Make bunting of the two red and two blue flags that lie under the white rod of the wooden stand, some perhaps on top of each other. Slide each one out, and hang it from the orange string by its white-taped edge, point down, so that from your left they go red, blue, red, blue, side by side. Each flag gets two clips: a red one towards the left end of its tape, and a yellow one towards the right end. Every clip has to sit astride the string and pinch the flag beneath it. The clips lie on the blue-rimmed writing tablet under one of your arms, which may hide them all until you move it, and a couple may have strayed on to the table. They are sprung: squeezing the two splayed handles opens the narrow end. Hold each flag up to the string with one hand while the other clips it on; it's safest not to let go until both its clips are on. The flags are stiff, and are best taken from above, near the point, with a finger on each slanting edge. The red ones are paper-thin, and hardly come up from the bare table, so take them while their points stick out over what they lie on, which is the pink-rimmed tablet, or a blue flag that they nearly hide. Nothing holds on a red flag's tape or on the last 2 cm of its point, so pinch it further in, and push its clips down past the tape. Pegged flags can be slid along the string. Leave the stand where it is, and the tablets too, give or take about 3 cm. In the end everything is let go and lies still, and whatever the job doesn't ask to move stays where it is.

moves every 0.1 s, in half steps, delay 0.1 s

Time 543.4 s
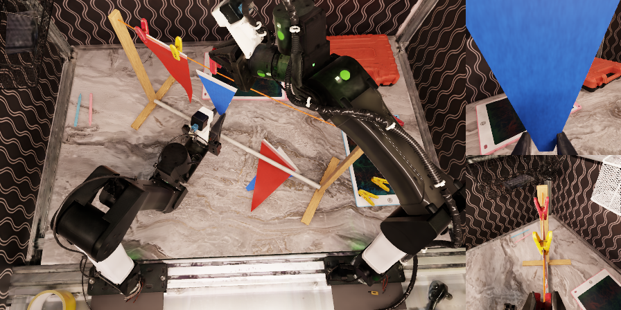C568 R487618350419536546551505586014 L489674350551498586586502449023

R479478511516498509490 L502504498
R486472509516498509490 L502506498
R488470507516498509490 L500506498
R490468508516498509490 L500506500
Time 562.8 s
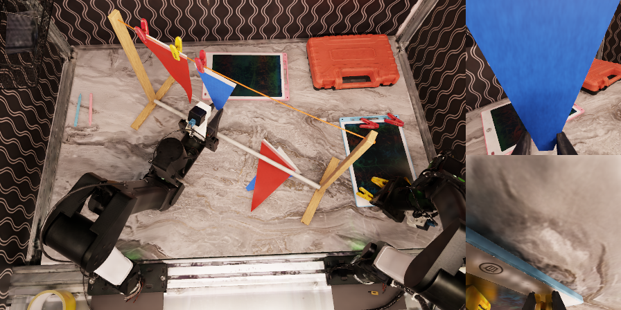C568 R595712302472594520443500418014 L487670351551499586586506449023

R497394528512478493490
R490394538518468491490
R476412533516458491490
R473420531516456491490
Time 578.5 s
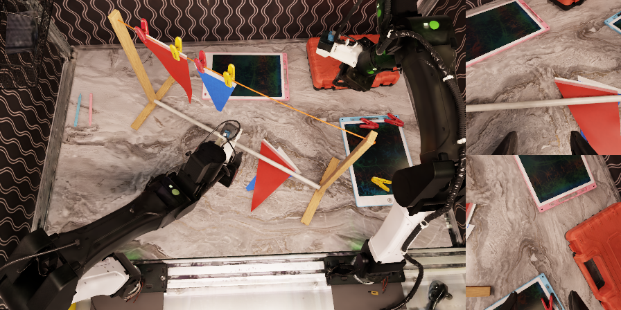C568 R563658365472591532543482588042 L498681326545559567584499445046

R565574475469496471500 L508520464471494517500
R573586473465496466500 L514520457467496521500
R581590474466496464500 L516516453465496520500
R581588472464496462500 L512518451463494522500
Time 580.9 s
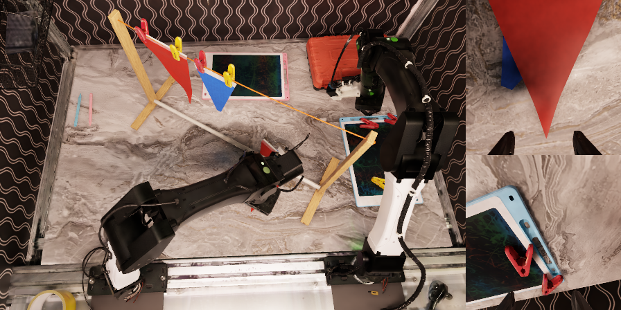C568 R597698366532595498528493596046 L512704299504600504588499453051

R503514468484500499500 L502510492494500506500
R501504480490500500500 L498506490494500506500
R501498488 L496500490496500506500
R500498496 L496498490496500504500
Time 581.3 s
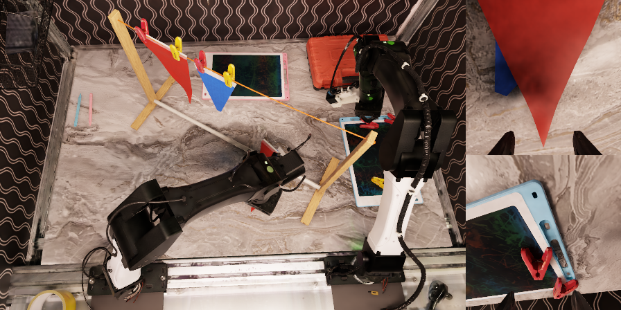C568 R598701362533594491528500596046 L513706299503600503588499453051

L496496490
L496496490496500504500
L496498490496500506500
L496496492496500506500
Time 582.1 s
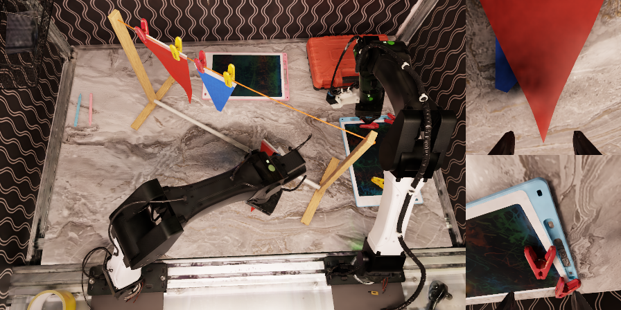C568 R598701361533594490528501596046 L513705299501600501588500453051

hold
hold
hold
hold
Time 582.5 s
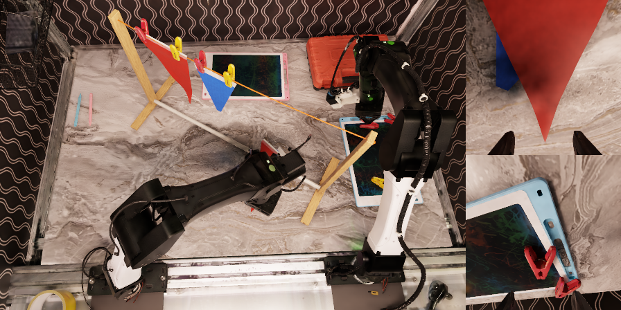C568 R598701361533594490528501596046 L512706299500600501588500453051

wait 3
R498516500 L506516506
R498528498 L507530512
R498538496 L511538517
R498530500 L511534517
R500524506 L509524512
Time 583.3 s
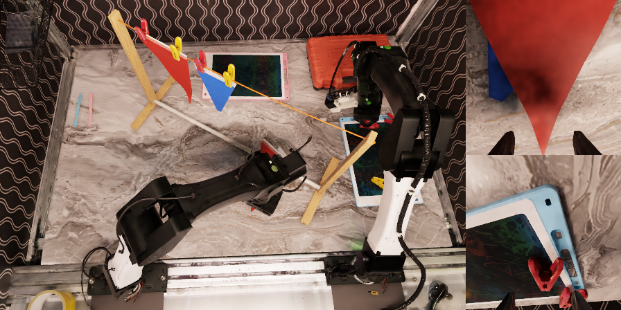C568 R598705360533594488528502596046 L513710299499600500588501453051

R500520508 L507516512504502496500
R500520504 L504514510
R500520504 L500518508
R500520502 L496524506
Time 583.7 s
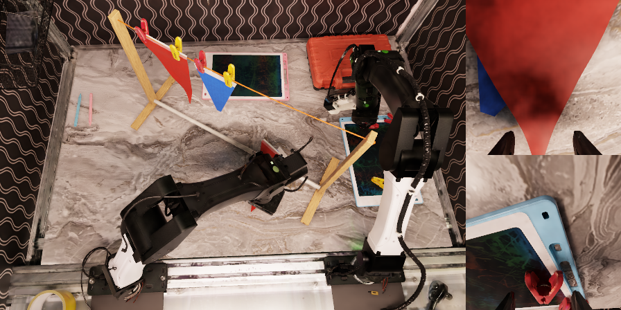C568 R598708360533594489528501596046 L515711300501600501588500453051

R500522502 L492528504
R498524500 L490532502
R498518502 L488526501
R500514502 L488520501
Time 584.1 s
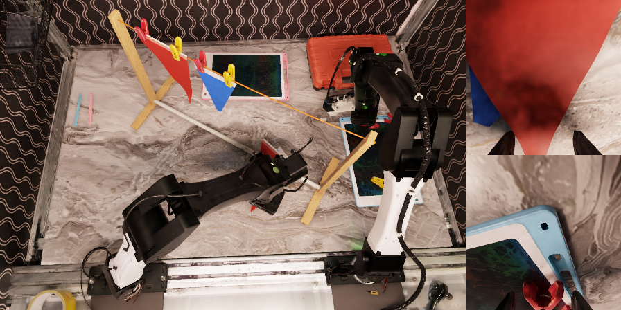C568 R598710360533594490528500596046 L516714300502600502588499453051

R500512500 L488514501
R500512500 L488512501
R498512498 L488512499
R498512498 L488512499
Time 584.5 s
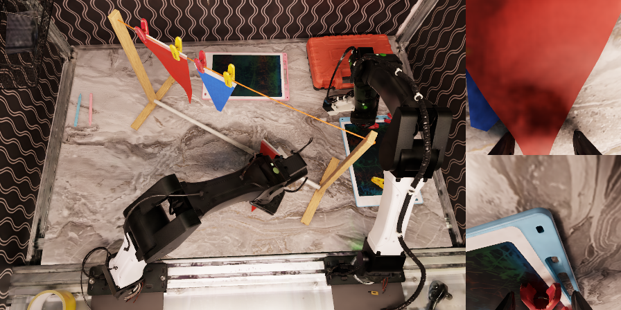C568 R598710361533594491528500596046 L516714301502600502588499453051

R500510496 L488510501
R500506498 L488510499
L488510499
L488510499
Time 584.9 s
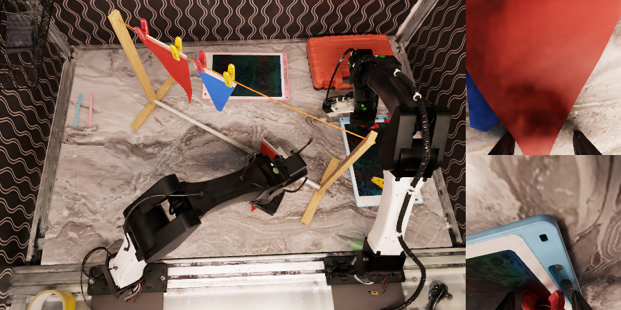C568 R598712360533594490528500596046 L516714301502600502588499453051

L488510499
L488510501
L488510499
R500500500500502500460 L488506499
R500500500500502500460 L488500499
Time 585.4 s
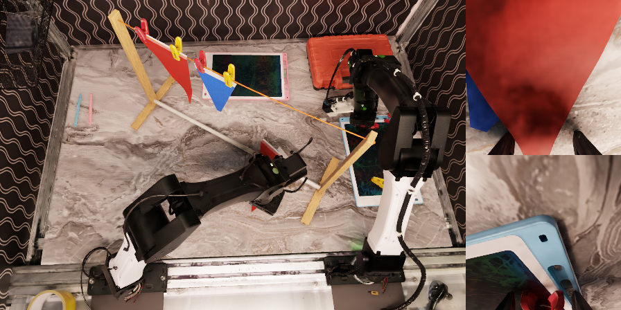C568 R598712361533594490528500596036 L516714301502600502588499453051

R500500500500500500481 L488500499498502502466
R498498500500500500493 L488500501498500502466
R500498500500500500493 L490500500498500502482
R500498500500500500493 L490500500500500502485
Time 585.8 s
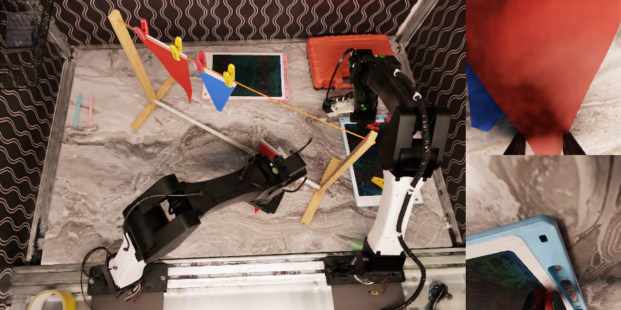C568 R598712361533594490528500596014 L515714301502600502588499453033

L490500500500500502485
L490500500500500502485
L490500500
L490500500
R496470500502502504490 L492500500
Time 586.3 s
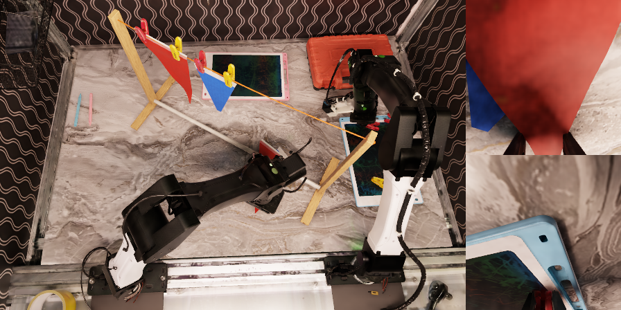C568 R598712361533594490528500596014 L515714301502600502588499453033

R492440500504502506490 L492500500
R488414499506502508490 L492500500
R476398497513504517490 L492494500
R464388490519506523490 L492490500
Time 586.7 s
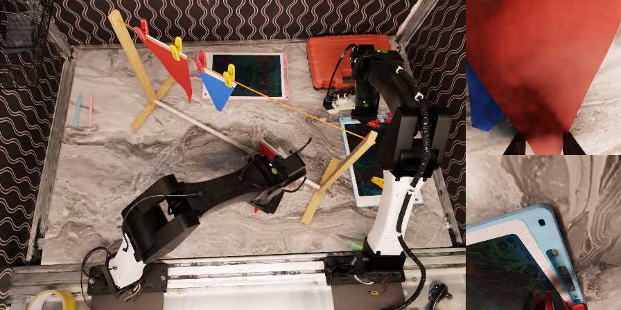C568 R597707361531595490528501596014 L515714301502600502588499453033

R460390488523506527490 L494486500
R452388492527508529490 L496484496
R444394493527508531490 L494484494498500504490
R442402493525508531490 L494484492
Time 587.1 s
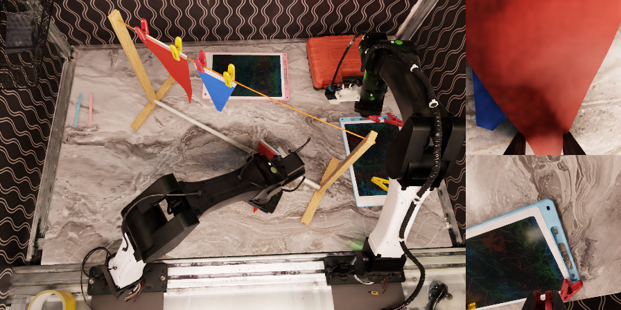C568 R592695360519598497531497595014 L514714301502600501588499453033

R438402493527508533490 L489482485
R432396495529508533490 L483482477
R428390495531506533490 L479482471
R446412496525504525490 L487482475
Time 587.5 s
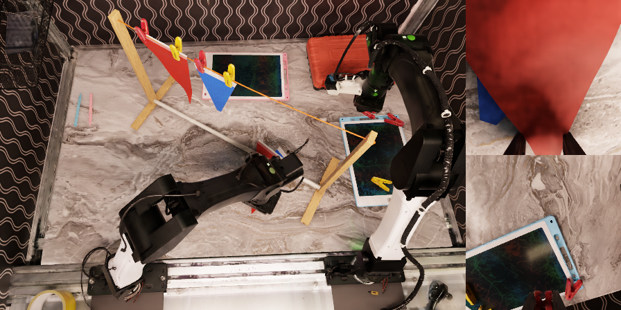C568 R584684359505600506535493593014 L512714300500600501588500453033

R446414498525506527490 L491482472
R442412497525506527490 L490480465
R432402497527506531490 L484480459
R442408497525504527490 L493480468
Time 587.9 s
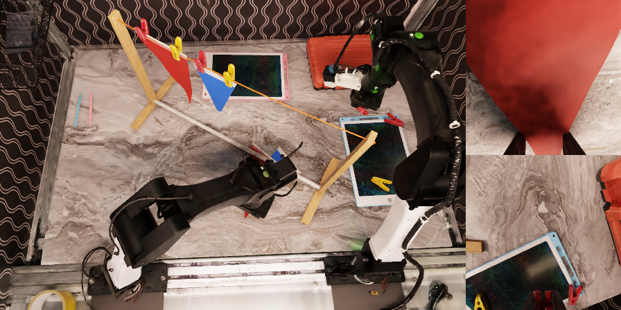C568 R577676358494599513538490592014 L507714296498600500588502453033

R442402495527506527490 L499480468
R440402491527506529490 L501480468502498494490
R430396491529506533490 L496478462502498494490
R440406493527504529490 L503478468502498494490
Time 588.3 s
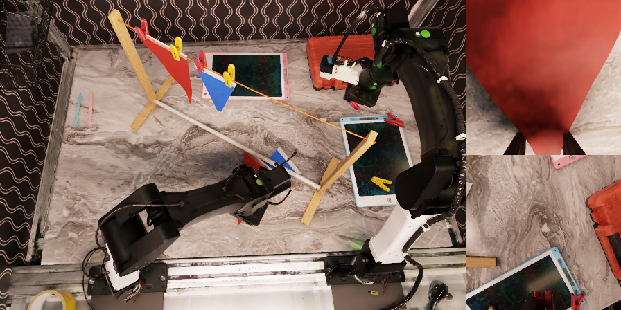C568 R569667357484597520542488590014 L503713292496600499588503453033

R440402493527504529490 L507476472507498488490
R438400493527506531490 L513474477511498484490
R430392491527506533490 L513472475515496481490
R442404493525504529490 L525470485517496481490
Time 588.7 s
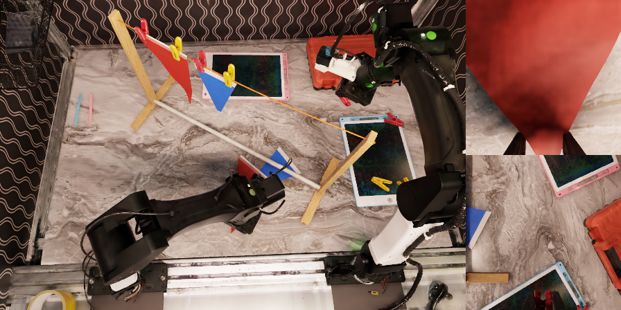C568 R561659355474593526545488588014 L498713286495600499588504453032

R442398491527504531490 L536468496523496473490
R440398489527504533490 L542466502529494469490
R433390487528504535490 L540464500532492465490
R440398491529502531490 L544464504528494467490
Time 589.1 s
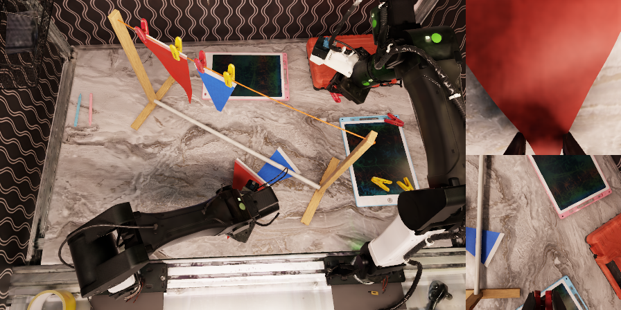C568 R553650353464588531548489587014 L496712283500600506588503453032

R442392491529502531490 L548462508530492465490
R440390491529502533490 L550460510532492465490
R433384487528502537490 L548458506534492463490
R443396487527500533490 L550458508530494465490
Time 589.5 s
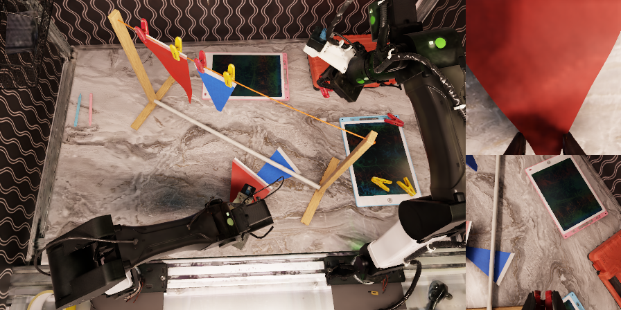C568 R544642351455582537551489586014 L496711281507598517589501455032

R445390483526500535490 L551456514530492463490
R441386483528500537490 L553454516532492463490
R433380479528500539490 L553452516534492461490
R443390481527498533490 L553452514528494463490
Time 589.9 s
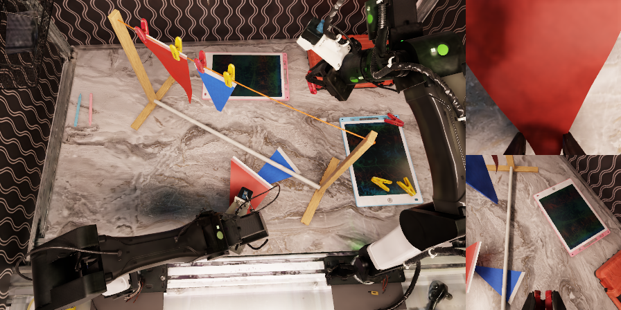C568 R536634348446574540552492585014 L497709281515595528590499456032

R445388479526498535490 L555450519530492461490
R443386477526498537490 L559446521530492459490
R435380471526498541490 L559444521534492458490
R449390474524498535490 L557444521528494461490
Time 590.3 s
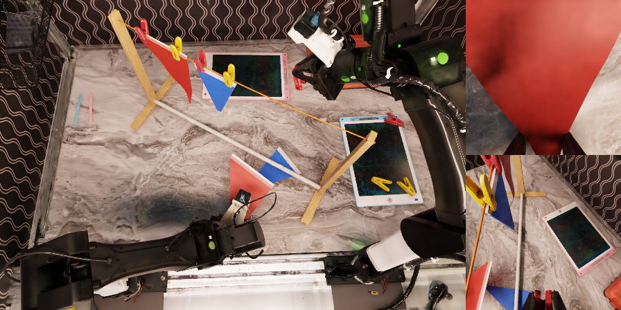C568 R527625345438566543553495585014 L498707283522589539590496457032

R449390472522498537490 L559440523530492459490
R445392469522496539490 L563434527532492457490
R438388465522496541490 L563432525534492456490
R438400465522494539490 L567422531540492450490
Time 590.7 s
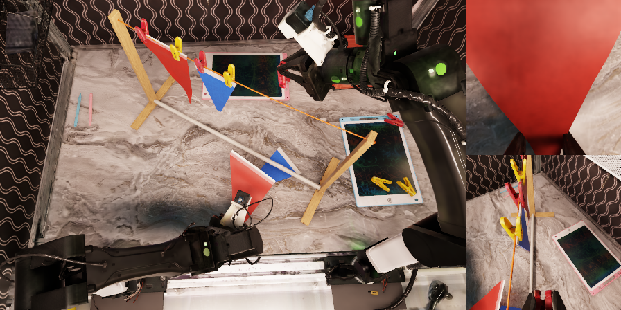C568 R519617342430557543552499585014 L501705285529582549590493458032

R441418471520496537490 L570412535545492444490
R455454488519498531490 L576402542549492440490
R464480500517500525490 L580390546551492438490
R473492511519502521490 L584380552553492438490
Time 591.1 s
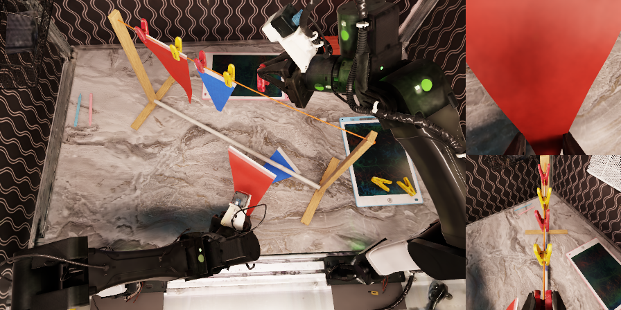C568 R510616337423549542549504587014 L504702289538567563590488459032

R473490515521502519490 L584378556555492438490
R482466509525502517490 L581380560553492442490
R492444506527504517490 L579376562553492442490
R498430502525502517490 L564384551540494448490
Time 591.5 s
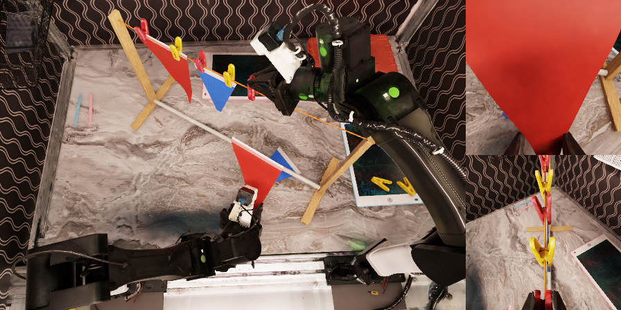C568 R506625339423549541549506587014 L513694297547544576588482457032

R500432498523502517490 L560380551540494448490
R502438496521502515490 L562372555540496448490
R502440496519502515490 L556386545534498454490
R502446496517502513490 L558384549534498454490
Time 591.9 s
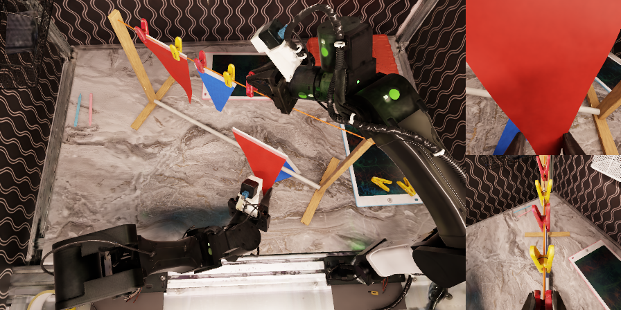C568 R506622339422545543550504587014 L518687305549526583587478456032

R500462500514502509490 L560380549534500452490
R498484504508500504490 L560388555530502455490
R498500506 L554398552526504461490
R498508504 L545408530520506465490
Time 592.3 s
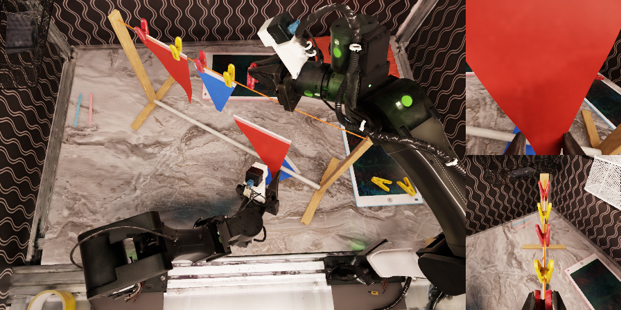C568 R506615339420537547550500587014 L522681315547512587587475457032

R498508504 L545420524517508469490
R500508504 L543430520515510473490
R500508502 L541436526513508475490
R500508502 L535438516513508477490
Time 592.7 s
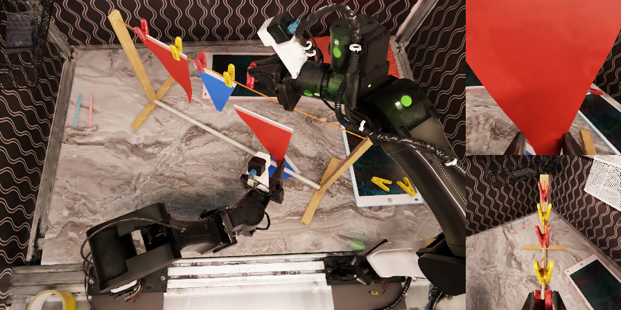C568 R506615339420537547550500587014 L525677321546506588586472457032

R498508502 L536438512513510477490
R498508502 L536440508511510478490
R498508502 L536438512511508476490
R500508502 L535438514511508476490
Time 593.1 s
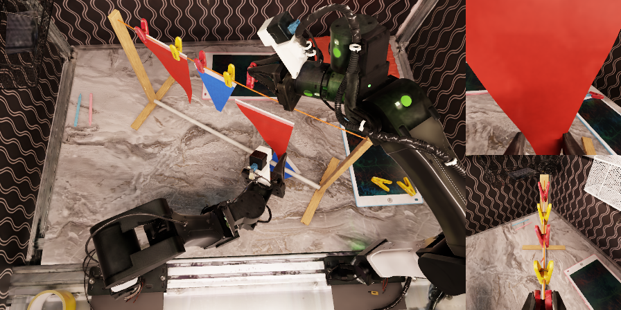C568 R506615339420537547550500587014 L526676323547505588585472456032

R500506502 L535444514511508478490
R500504500 L533448514511508480490
L532448507511508480490
L530446501511508480490
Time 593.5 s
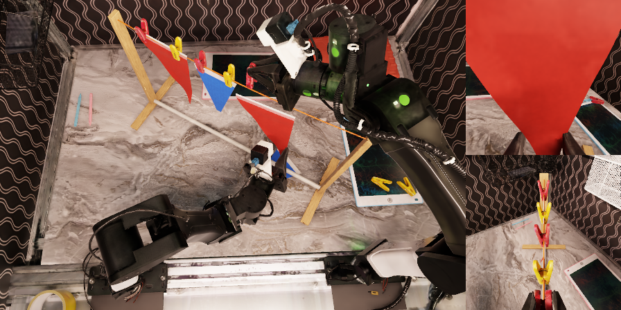C568 R506616339420538546550500587014 L527675326547504588585471456032

L530446495511508480490
L528448495511508480490
L528446495511508480490
L528446495511508480490
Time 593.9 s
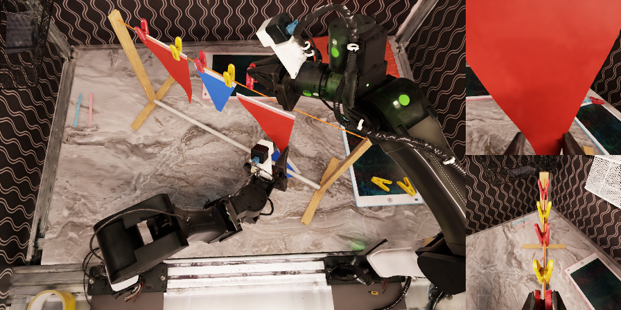C568 R506616339420538546550500587014 L527675327547504588585471456032

L524452495509508482490
L516464493507506486490
L508482494504504492490
L504492496
